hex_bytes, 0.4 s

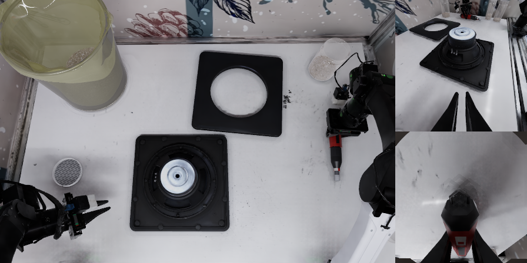R 402 830 261, -1 99 -16, 100 0 -9, 32. L -249 753 45, 80 52 31, 37 -2 -93, 14. Camera 848, -1 95 31, 100 1 0

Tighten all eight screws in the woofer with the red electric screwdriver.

7787CD6068238047F6FFF800800800800800800DAB
